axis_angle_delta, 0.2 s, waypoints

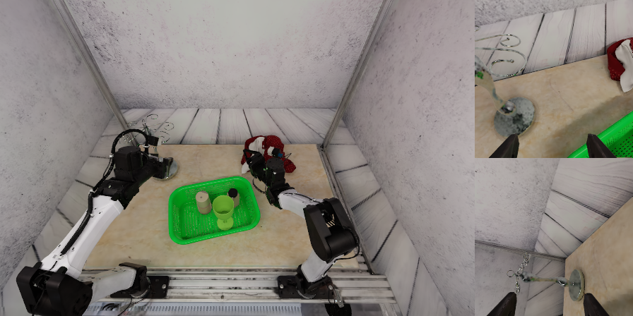R 452 -98 239, 84 53 -7, 8 -25 -96, 61. L 381 233 303, 88 -21 -43, -26 -96 -6, 57. Camera -139 -59 888, 67 1 -75, 0 -100 -1

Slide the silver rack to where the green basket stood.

right position: 0.0 0.0 0.0; rotation: -0.26 0.87 -0.43 0.1; gripper: 6.0
left position: 3.6 3.8 4.2; rotation: -0.16 -0.59 0.79 12.7; gripper: 4.6
